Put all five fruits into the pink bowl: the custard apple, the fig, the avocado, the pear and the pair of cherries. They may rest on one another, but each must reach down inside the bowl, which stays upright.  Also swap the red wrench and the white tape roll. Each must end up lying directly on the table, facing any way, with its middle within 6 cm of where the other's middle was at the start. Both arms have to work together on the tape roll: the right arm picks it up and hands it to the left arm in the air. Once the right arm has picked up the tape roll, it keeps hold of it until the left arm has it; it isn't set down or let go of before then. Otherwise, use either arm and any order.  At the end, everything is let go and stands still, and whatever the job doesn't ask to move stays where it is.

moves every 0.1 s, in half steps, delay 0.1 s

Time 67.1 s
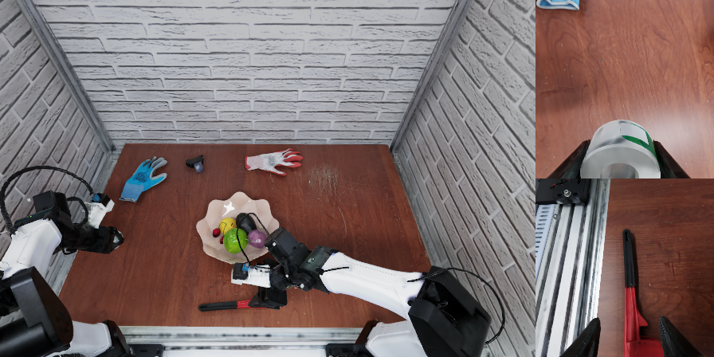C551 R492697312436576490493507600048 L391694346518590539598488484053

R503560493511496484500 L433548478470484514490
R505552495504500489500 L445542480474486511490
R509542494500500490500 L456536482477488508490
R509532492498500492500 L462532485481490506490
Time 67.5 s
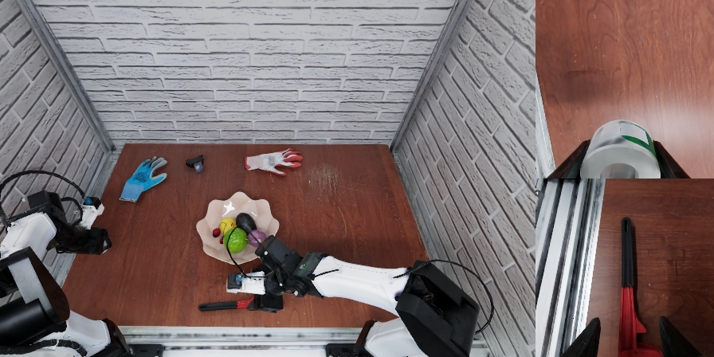C551 R490703312440580495490500600048 L381699345508595529600494493053

R510526490497500493500 L467530488483490505490
R512526488496500491500 L473528487484490503490
R515528485496500491500 L479526488486492503490
R515528485494500489500 L481524487486492501490
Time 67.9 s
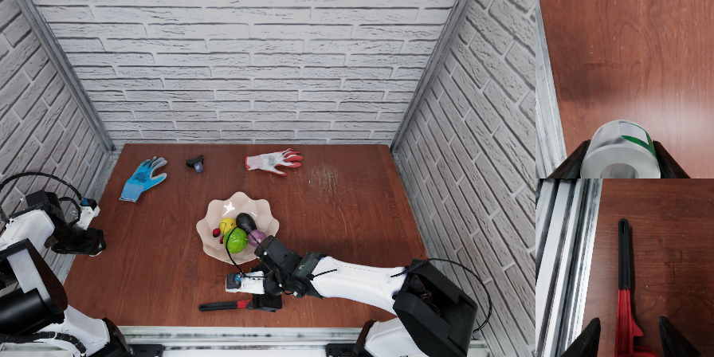C551 R490703312440580496490498600048 L376701344503597524600498496053

R514524489494500491500 L482524489486490501490
R511516494497500493500 L482524489484490501490
R509510494 L486524489486490501490
R507506495 L491522487487492498490
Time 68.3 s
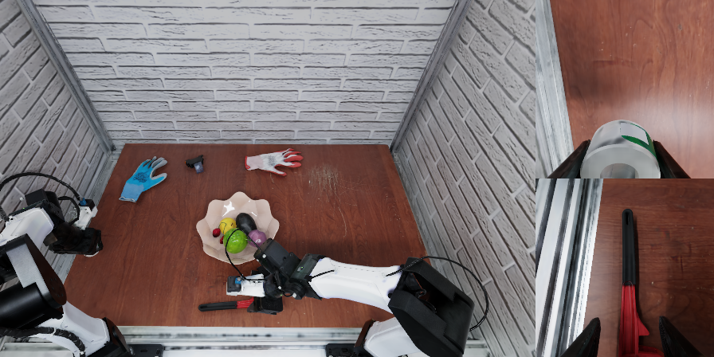C551 R491706311442582495490500600048 L373702344499598521600501498053

R505504495 L497520486489492498490
R504502497 L500518488491494496490
L500518488491494496490
L502518487491494496490
